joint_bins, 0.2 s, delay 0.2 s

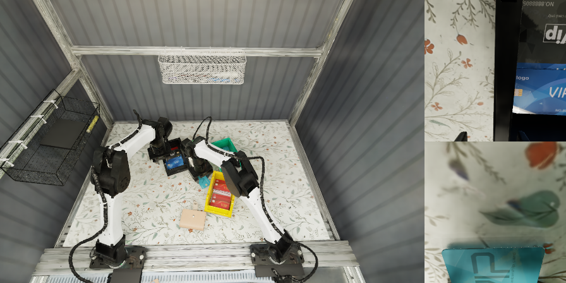R joints 40 141 118 -73 0 10, 338 -11 14, -9 -7 -99, 52 -86 1, 53. L joints -17 124 105 -70 -2 -39, 403 183 82, 1 5 -100, 36 -93 -4, 39. Camera -131 -49 871, 64 -2 -77, -2 -100 0

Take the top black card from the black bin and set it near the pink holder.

128 128 128 128 128 128 137 128 128 128 128 127 128 81
